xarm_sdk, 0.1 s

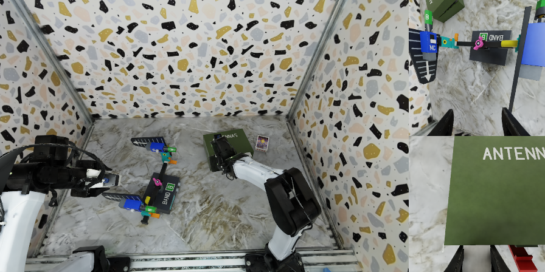R 393 -132 94, 59 11 -80, 19 -98 0, 28. L 209 249 288, 41 -39 -82, -88 7 -47, 53. Camera -119 -55 884, 64 -2 -77, -3 -100 0
right.set_servo_cartesian([393.0, -131.6, 94.3, -179.9, -37.1, 10.7])
right.set_gripper_position(256)
left.set_servo_cartesian([208.6, 248.9, 288.0, -150.3, -18.4, -104.8])
left.set_gripper_position(483)

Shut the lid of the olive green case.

right.set_servo_cartesian([384.6, -133.3, 82.0, -180.1, -35.5, 11.3])
right.set_gripper_position(242)
left.set_servo_cartesian([208.7, 249.0, 287.9, -150.3, -18.3, -104.8])
left.set_gripper_position(482)
